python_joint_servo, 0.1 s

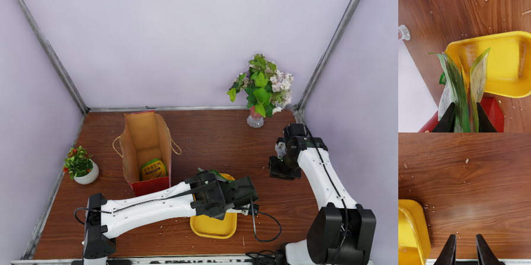R joints -5 83 69 -65 -6 4, 281 -310 138, 15 9 -98, -13 -98 -11, 28. L joints -75 112 113 -75 -26 37, 179 -88 207, 48 -12 -87, -82 29 -49, 26. Camera -105 -29 886, 62 0 -78, -1 -100 -1
right.servo_j([-0.088, 1.448, 1.196, -1.142, -0.102, 0.072])
right.gripper.move(0.028)
left.servo_j([-1.317, 1.960, 1.967, -1.309, -0.455, 0.639])
left.gripper.move(0.026)

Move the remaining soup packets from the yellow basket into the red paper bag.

left.servo_j([-1.260, 1.894, 2.123, -1.407, -0.405, 0.519])
left.gripper.move(0.000)
